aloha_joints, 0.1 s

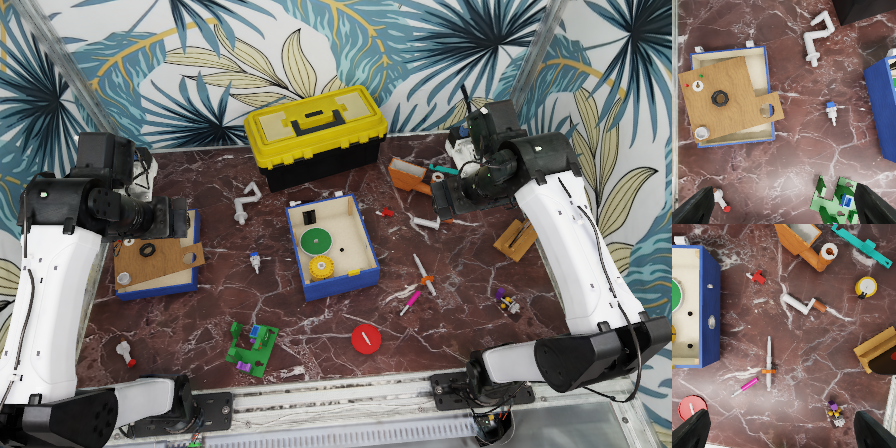R joints 9 77 93 -81 1 -2, 283 -263 286, 41 5 -91, 18 -98 2, 94. L joints -5 73 92 -80 -2 -5, 271 285 298, 46 -1 -89, -1 -100 1, 94. Camera -139 -7 882, 55 -3 -84, -8 -100 -1
[-0.095, 1.270, 1.602, -1.404, -0.032, -0.088, 1.00, 0.155, 1.342, 1.620, -1.408, 0.018, -0.031, 1.00]

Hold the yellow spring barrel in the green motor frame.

[-0.095, 1.270, 1.602, -1.404, -0.032, -0.088, 1.00, 0.223, 1.483, 1.653, -1.384, -0.069, -0.349, 0.99]
